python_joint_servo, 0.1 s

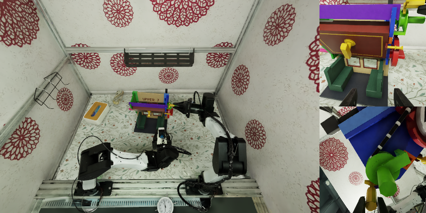R joints -3 89 59 10 -75 101, 372 -157 282, 28 96 -9, -49 6 -87, 13. L joints -77 111 65 18 -78 -28, 254 -72 187, 100 4 -8, 4 -100 0, 45. Camera -130 -64 879, 64 0 -77, -1 -100 0
right.servo_j([-0.050, 1.560, 1.037, 0.168, -1.312, 1.768])
right.gripper.move(0.013)
left.servo_j([-1.340, 1.937, 1.128, 0.308, -1.360, -0.497])
left.gripper.move(0.045)

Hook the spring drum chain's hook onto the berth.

right.servo_j([-0.047, 1.540, 0.942, 0.371, -1.313, 1.711])
right.gripper.move(0.011)
